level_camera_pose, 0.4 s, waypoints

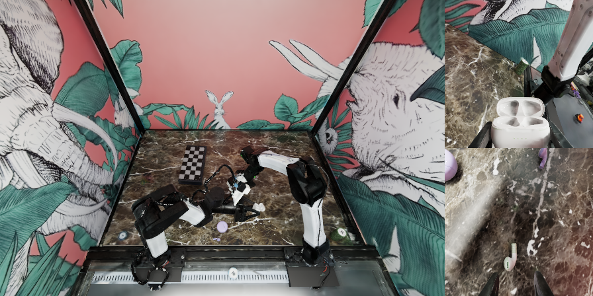R 79 836 415, -52 79 -31, -52 -1 85, 32. L 143 736 276, 99 11 -3, 3 -55 -84, 49. Camera 880, 1 77 63, 100 -1 0
R520709354448579469448499585032 L536684319599511497503445416049

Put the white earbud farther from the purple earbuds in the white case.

R519716352449579466446501584033 L536684319599511497503445416007
